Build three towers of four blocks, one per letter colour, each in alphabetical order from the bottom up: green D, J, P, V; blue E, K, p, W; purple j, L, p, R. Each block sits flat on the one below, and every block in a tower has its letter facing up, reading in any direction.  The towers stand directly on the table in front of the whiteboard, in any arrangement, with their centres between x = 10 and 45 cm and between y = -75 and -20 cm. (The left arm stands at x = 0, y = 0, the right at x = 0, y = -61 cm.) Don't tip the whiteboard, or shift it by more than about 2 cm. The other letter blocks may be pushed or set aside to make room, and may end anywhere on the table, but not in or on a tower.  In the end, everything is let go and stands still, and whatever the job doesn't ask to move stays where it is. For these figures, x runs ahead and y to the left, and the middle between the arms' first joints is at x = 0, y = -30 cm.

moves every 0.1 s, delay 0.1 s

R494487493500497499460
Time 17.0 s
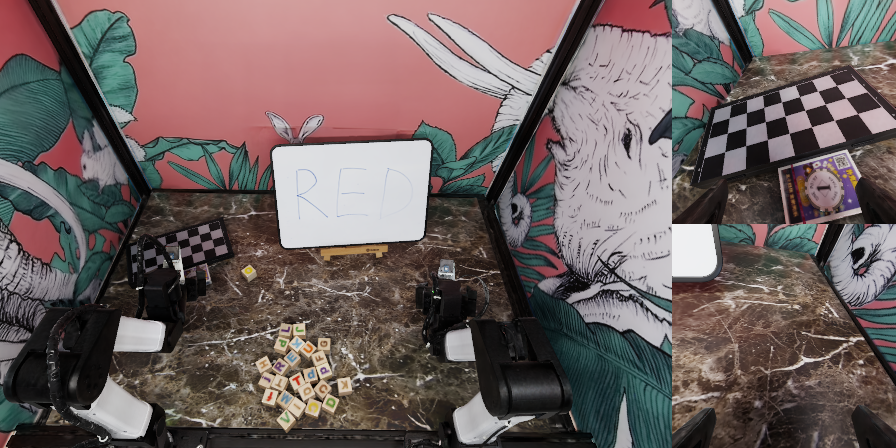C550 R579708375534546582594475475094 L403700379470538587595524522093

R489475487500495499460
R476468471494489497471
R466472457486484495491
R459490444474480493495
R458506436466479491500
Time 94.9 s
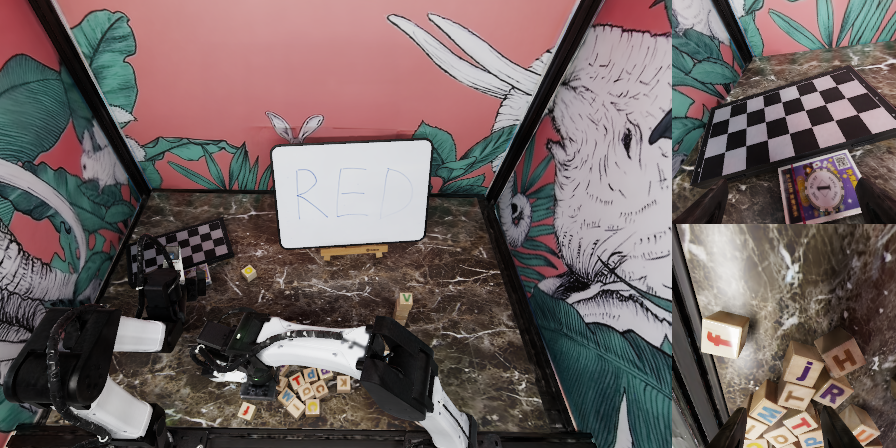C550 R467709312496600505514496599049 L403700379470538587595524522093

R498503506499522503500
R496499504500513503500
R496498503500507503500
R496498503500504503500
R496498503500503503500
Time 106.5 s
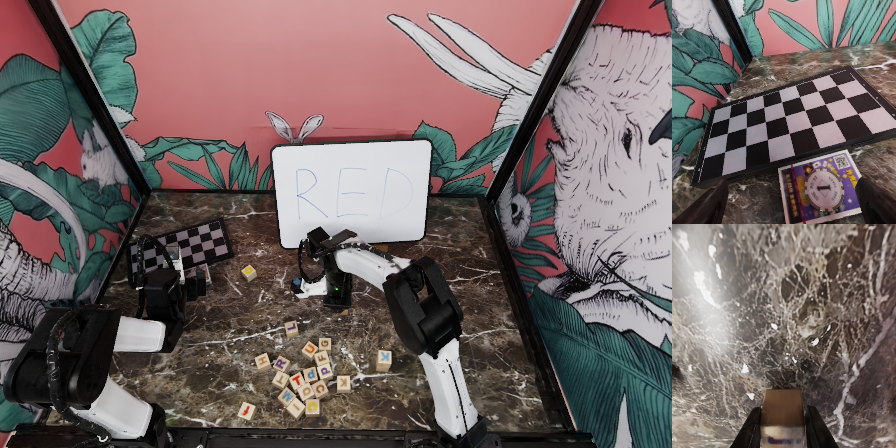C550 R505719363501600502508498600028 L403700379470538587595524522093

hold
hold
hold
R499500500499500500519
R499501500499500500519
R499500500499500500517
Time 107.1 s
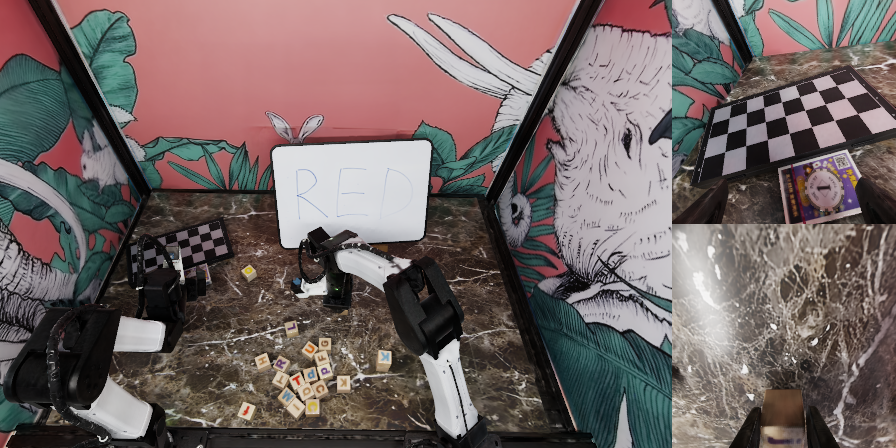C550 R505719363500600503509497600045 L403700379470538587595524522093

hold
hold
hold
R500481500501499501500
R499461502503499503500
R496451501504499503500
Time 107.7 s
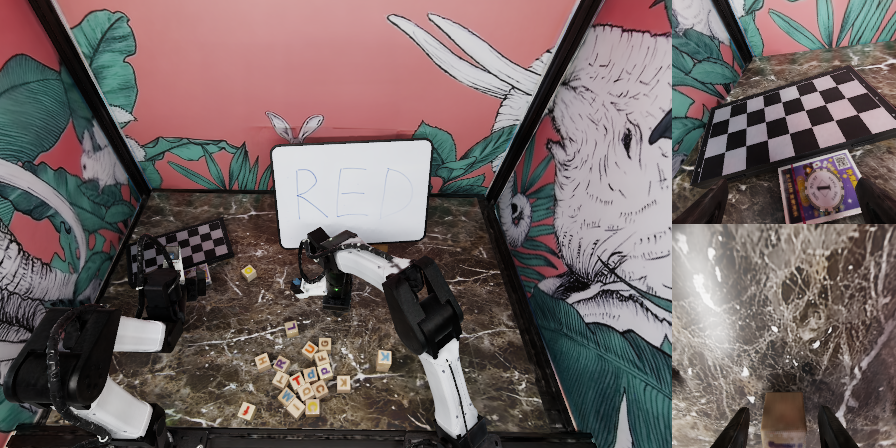C550 R505717363501600501509499600046 L403700379470538587595524522093

R493445500505498503500
R481463491503493502500
R470485482501489500500
R455497471502483501500
R444501467504479503500
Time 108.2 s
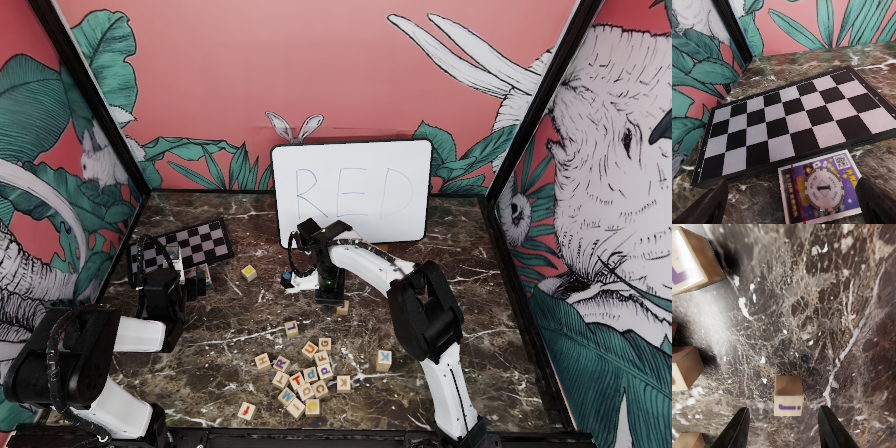C550 R496709358498600503500497600046 L403700379470538587595524522093

R443501471505480504500
R446499478506481505500
R457496489505486505500
R468493495504489504500
R481493501503493503500
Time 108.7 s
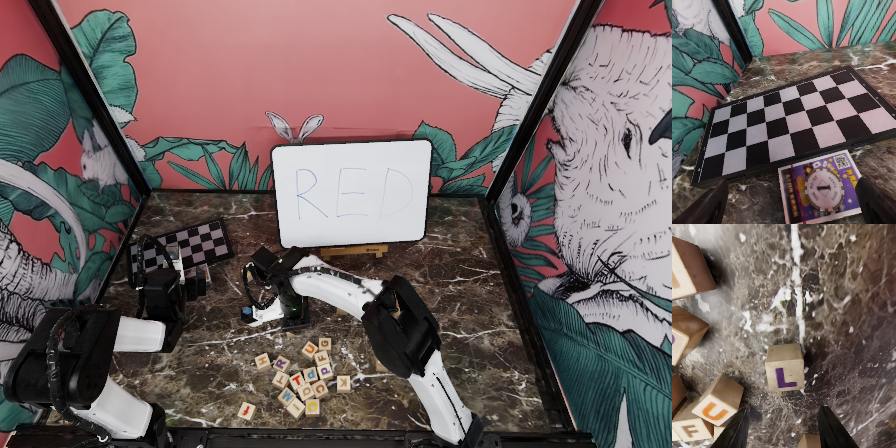C550 R476710346494600505477494597046 L403700379470538587595524522093

R491494503503496502500
R497496503502497501500
R498496503502497501500
R498496503502498501500
R498496503
R498496503
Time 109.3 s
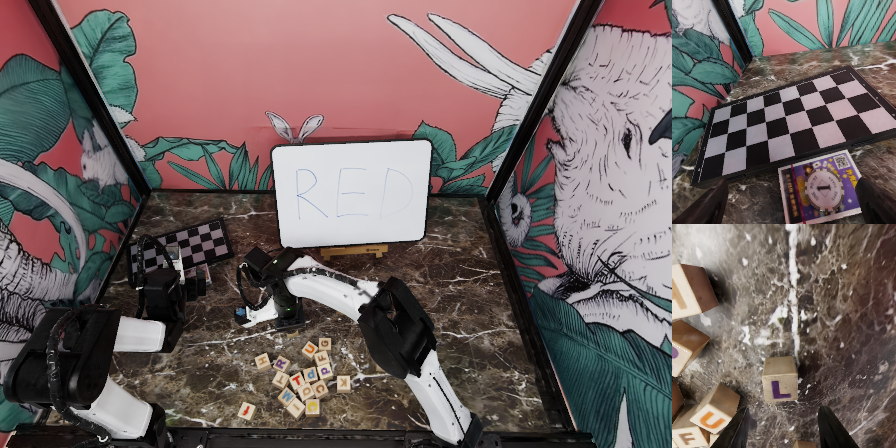C550 R475710347493600506475493597046 L403700379470538587595524522093

R498496503
R498497503
R498497503
R498497503
R499497502
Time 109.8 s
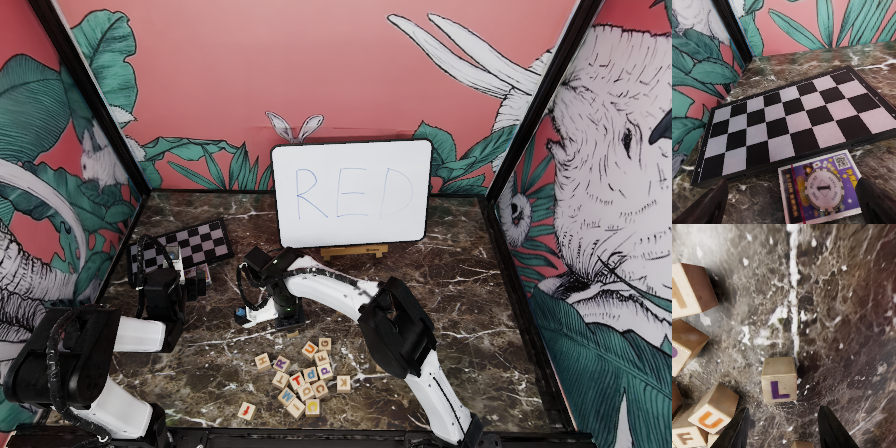C550 R475710347493600506474492596046 L403700379470538587595524522093

R499497502
R500498501
hold
hold
hold
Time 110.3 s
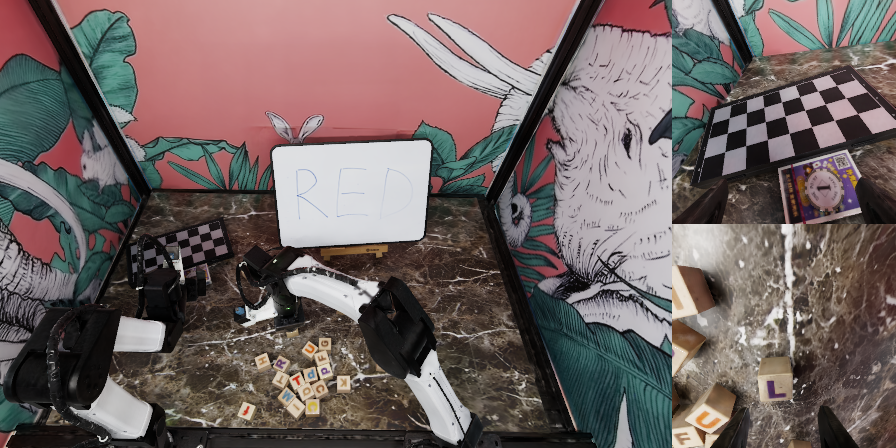C550 R474709347492599507474491596046 L403700379470538587595524522093

R503510499498500498500
R506520497496499495500
R506526497495499494500
R507531495494499493500
R505528495495500494500
R503522495496500495500
R503515496497500497500
R503513497497500497500
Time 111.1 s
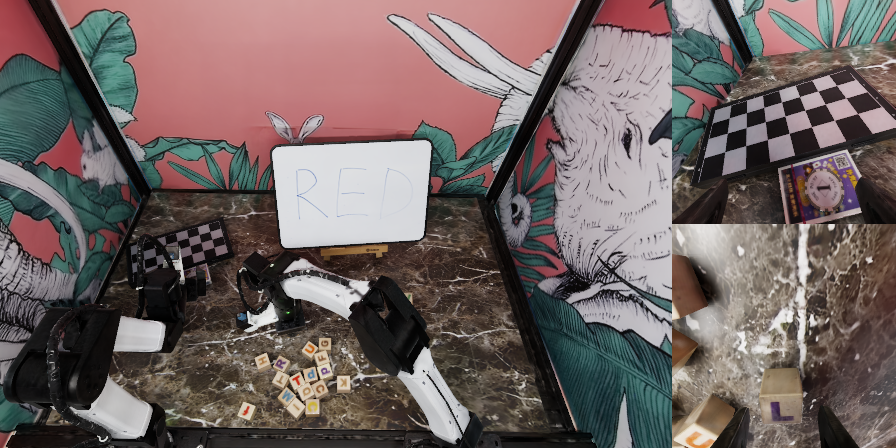C550 R475716347497600504473496596046 L403700379470538587595524522093

R503511497498500498500
R502511497498500498500
R502511497498500498500
R503511497497500497500
R504510497497500497500
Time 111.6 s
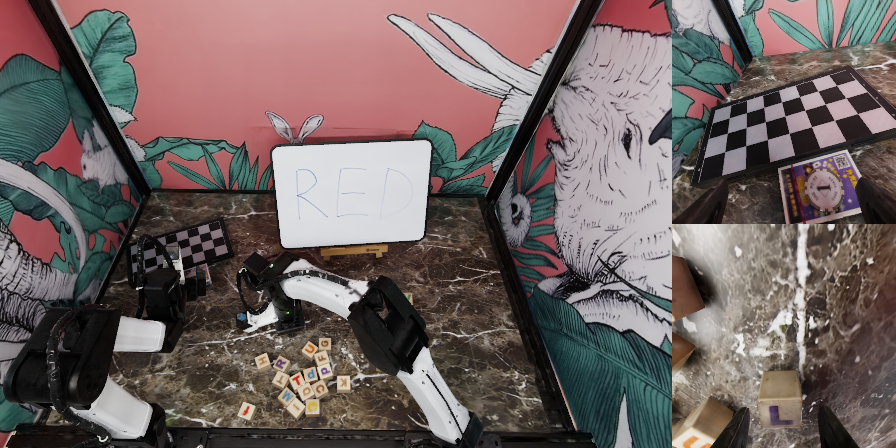C550 R475717347497600504473496596046 L403700379470538587595524522093

R503507497498500498500
R502502497
R501499498
R501499498
R501499498
R501499498
R502499498
R502499499
R501499498
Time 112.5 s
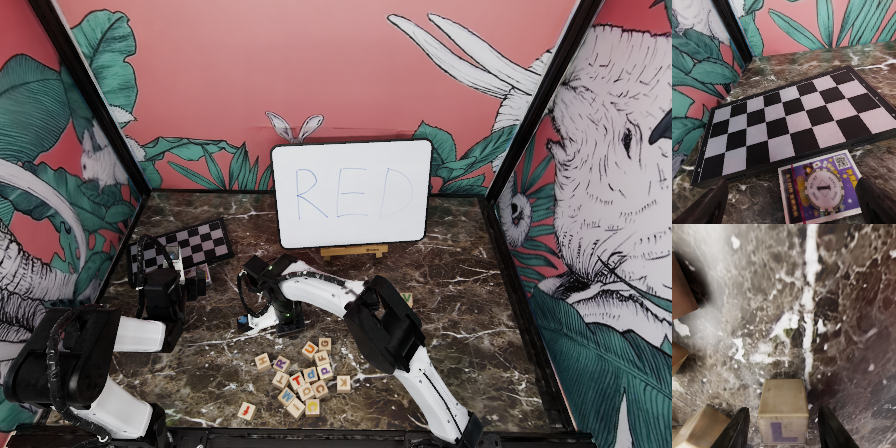C550 R476719346500600502473498596046 L403700379470538587595524522093

R500498499
R500498499
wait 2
R500498500
R500498500
R500498500500500500460
R499497501500500501460
R499497501500500501471
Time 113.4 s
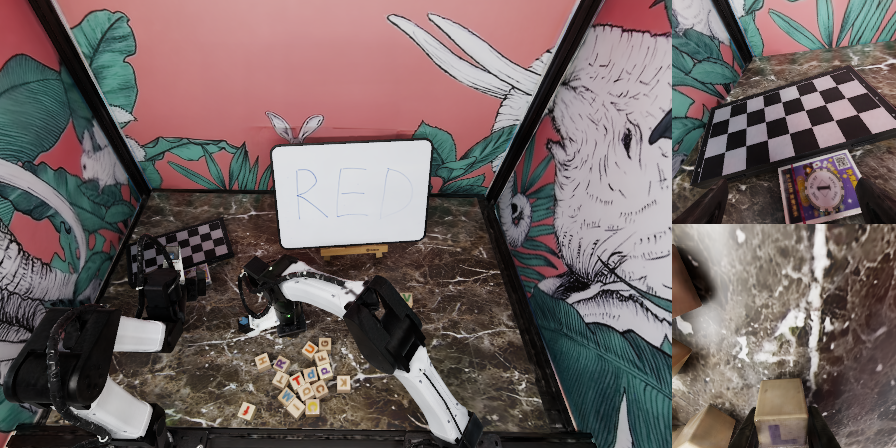C550 R476719345500600501473499596030 L403700379470538587595524522093

R499498501500500501471
R498498501501500500471
R498478501502500502490
R498457502503500504490
R499442504504501504490
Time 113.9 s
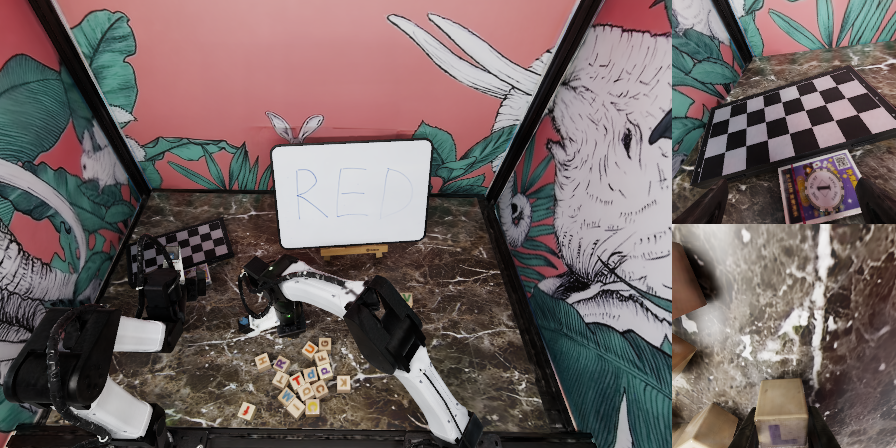C550 R477715345500600501473499596030 L403700379470538587595524522093

R498434506504501505490
R512451510503505503490
R528473513501509500490
R551492522499516498490
R565501531498521498490
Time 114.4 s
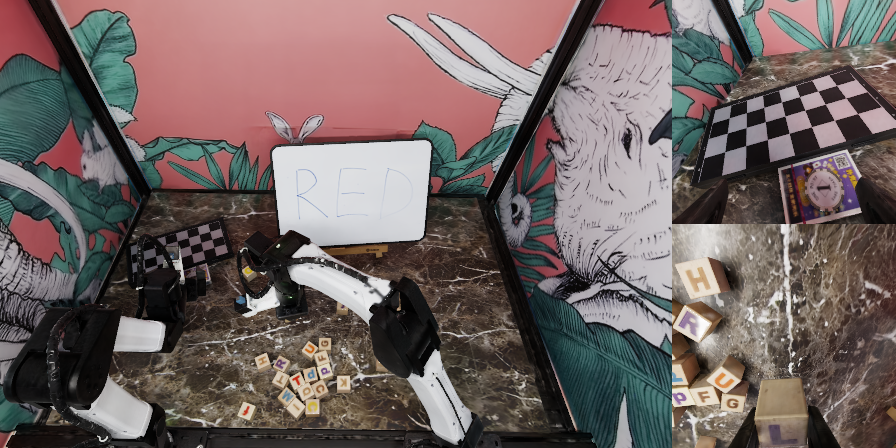C550 R485699350496600504482495598030 L403700379470538587595524522093

R565504534499523499490
R556503535501522500490
R537509526500516500490
R526516519499512499490
R512515511499507499490
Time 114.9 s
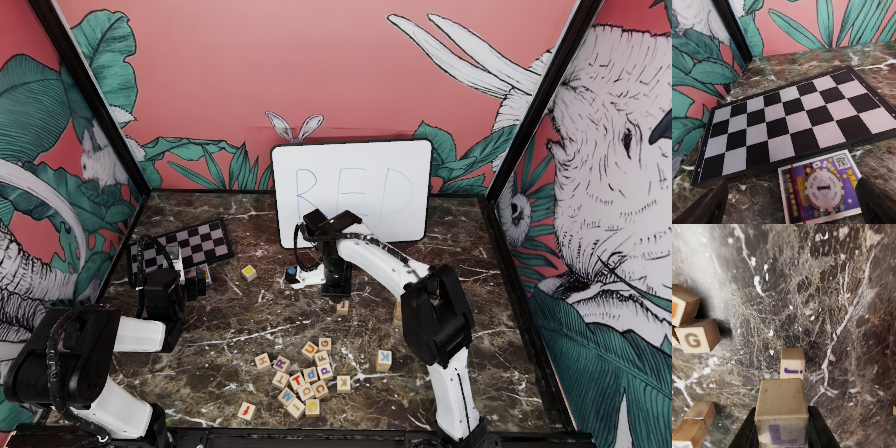C550 R505701361499600502505498600030 L403700379470538587595524522093

R504512506499504499490
R499509504
R499509503
R499508503
R499509503
R499508503
R499508502
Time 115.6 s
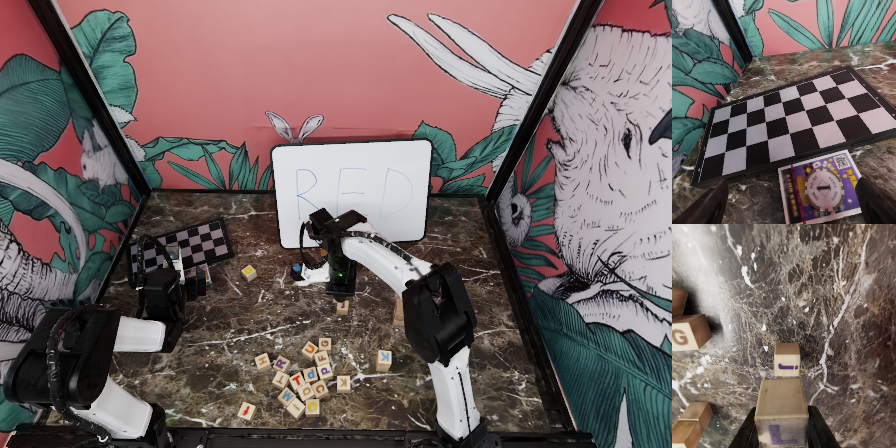C550 R506702362499600503507498600030 L403700379470538587595524522093

R500507501
R500503501
hold
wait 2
R504506501
R508514501
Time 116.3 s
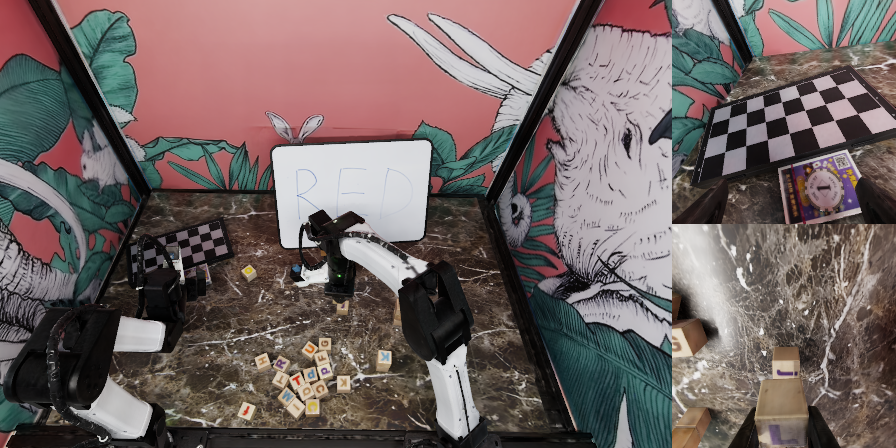C550 R506704362500600502508498600030 L403700379470538587595524522093

R508519501
R506518502
R501512504
R499510504502498501490
R500507503
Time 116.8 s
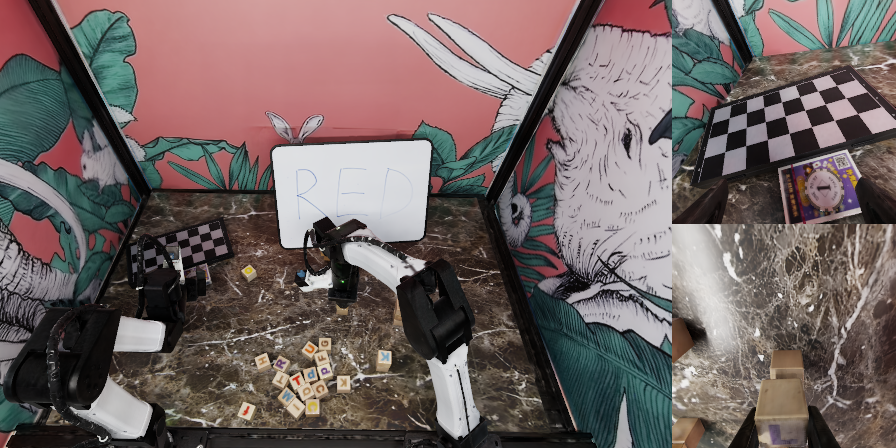C550 R508710362500600501509499600030 L403700379470538587595524522093

R500504502
R501503501
R502502500
R502502499
R502502499
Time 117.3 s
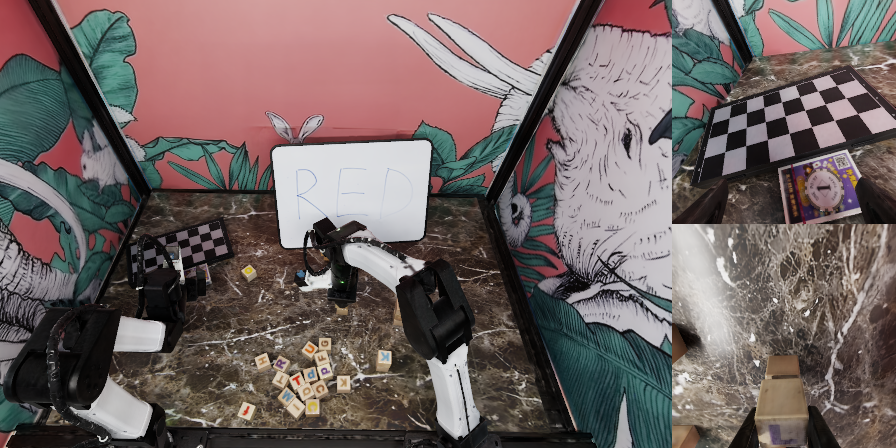C550 R508711363499600502509498600030 L403700379470538587595524522093

R502502499
hold
hold
hold
hold
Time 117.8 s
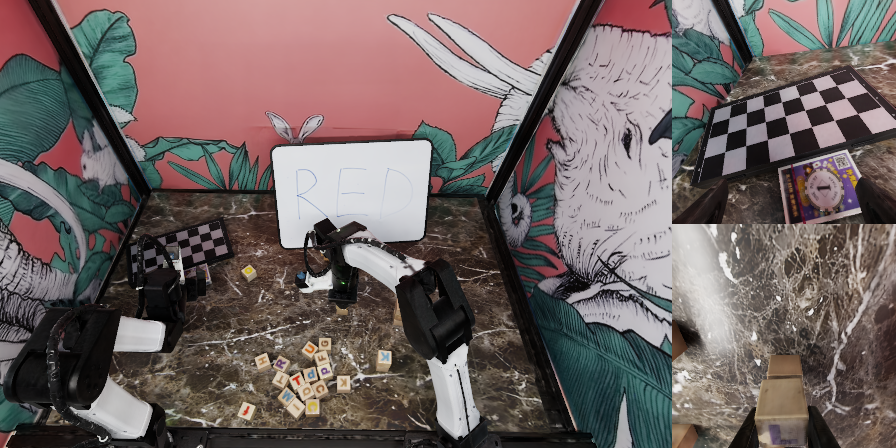C550 R508711362500600502508498600030 L403700379470538587595524522093

hold
R500500501500500500517
R500500501500500500517
R500500501500500500516
hold
hold
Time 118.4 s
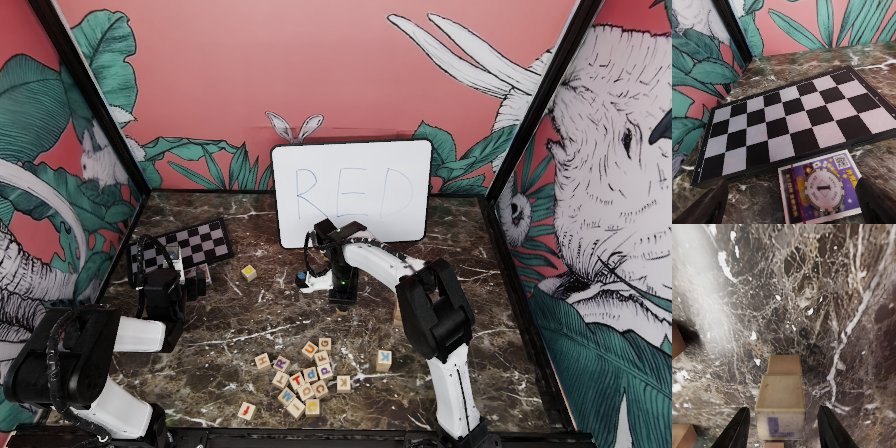C550 R508711362500600501508499600046 L403700379470538587595524522093

hold
R500487500
R500476500
R500465497501498500500
R499458494502495501500
R500468480503485501500
R499475469504476502500
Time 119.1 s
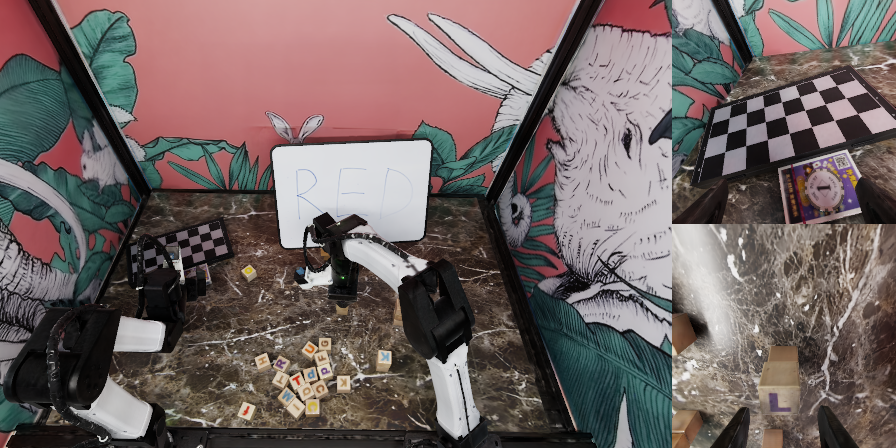C550 R508706362500600501504499600046 L403700379470538587595524522093

R497485455507465504500
R493493449509457506500
R491501448511452507500
R488504453513450509500
R487505460512454508500
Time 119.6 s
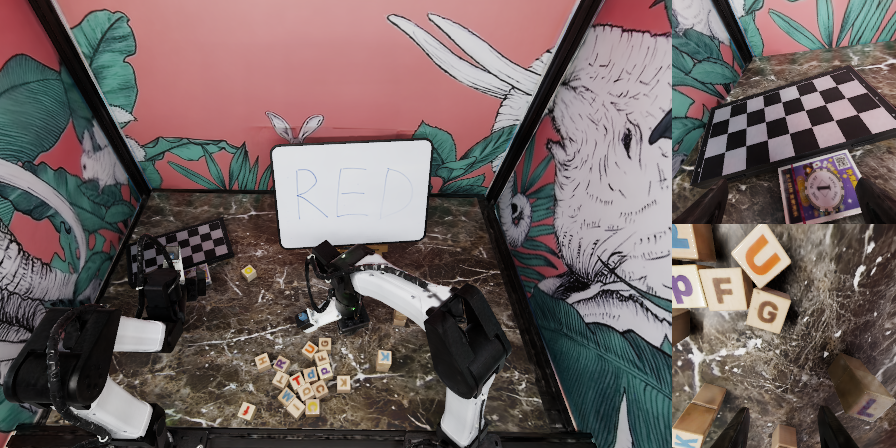C550 R509707336495600504451494587046 L403700379470538587595524522093

R487506465510457507500
R488503476508467505500
R491502482506474504500
R492497491504484503500
R494494497504491503500
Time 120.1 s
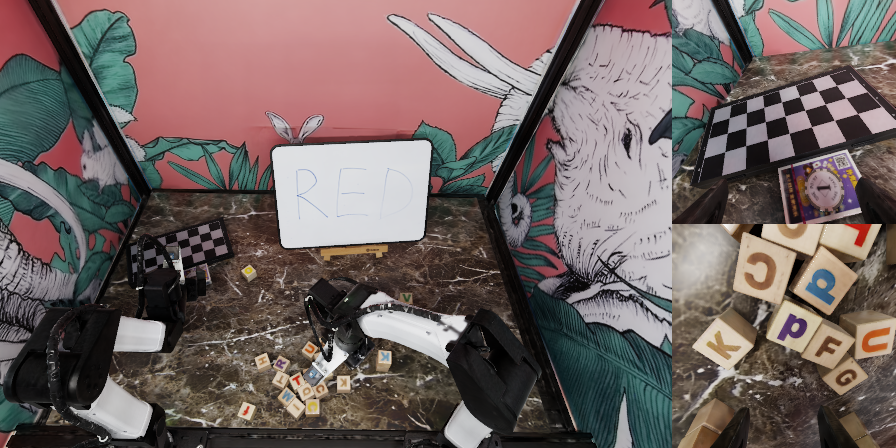C550 R507711326491599506424490564046 L403700379470538587595524522093

R495493499503496503500
R496493499503497503500
R497493498502498503500
R498493498502498503500
R498494498
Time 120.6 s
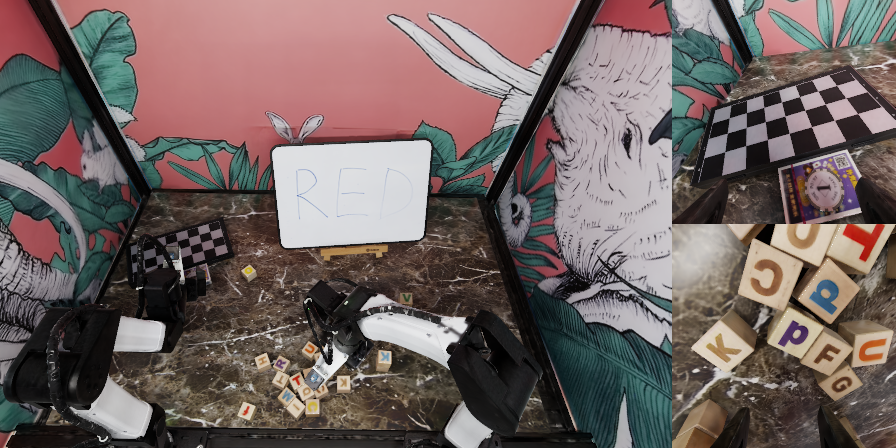C550 R507710327489599507422487561046 L403700379470538587595524522093

R499496499
hold
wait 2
R504515495496500495500
R507530491492500490500
R508535491491500488500
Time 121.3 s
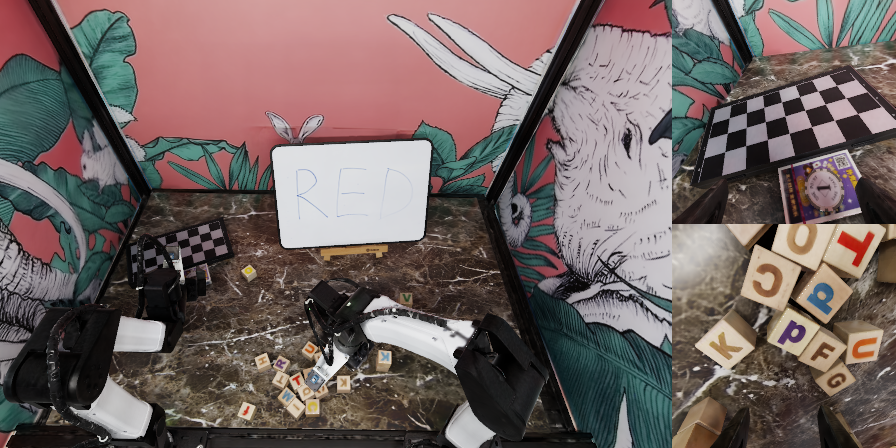C550 R507711326490599507421488560046 L403700379470538587595524522093

R509534492491500489500
R507524494494501492500
R504518496495501494500
R499512497497505496500
R494507498498509497500
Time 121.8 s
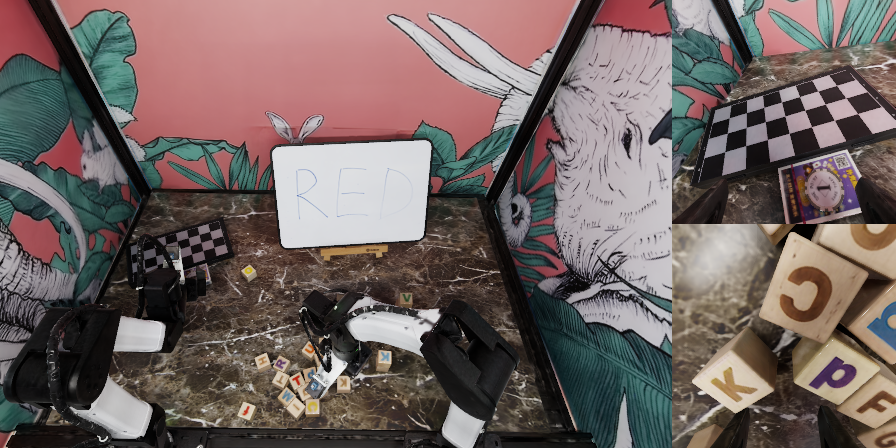C550 R509720323500600498420501561046 L403700379470538587595524522093

R490503498500513499500
R487501500500515499500
R487501500500516499500
R487501500500517499500
R489501499500517499500
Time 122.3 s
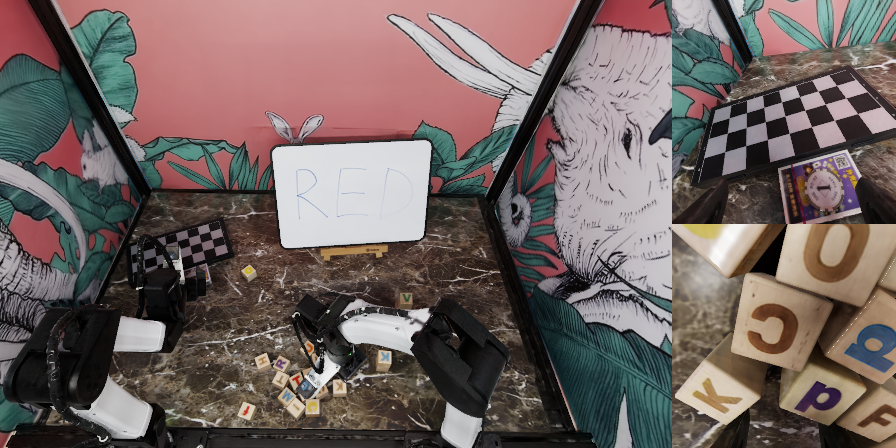C550 R506721322500600499429501570046 L403700379470538587595524522093

R489501498500518499500
R489502499500518499500
R489502499500518499500
R488501499500517499500
R487500499500517500500
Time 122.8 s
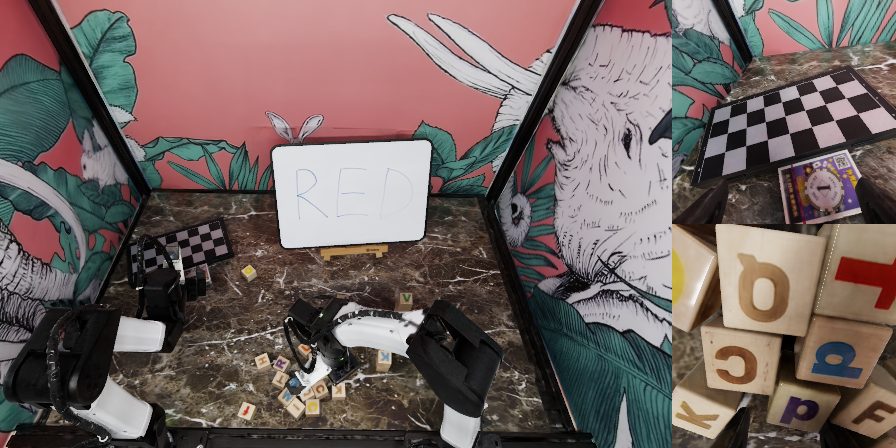C550 R502721321500600500442500582046 L403700379470538587595524522093

R489497499501516501500
R491495498501516501500
R493495500501512501500
R494495501501509501500
R495496503501506501500
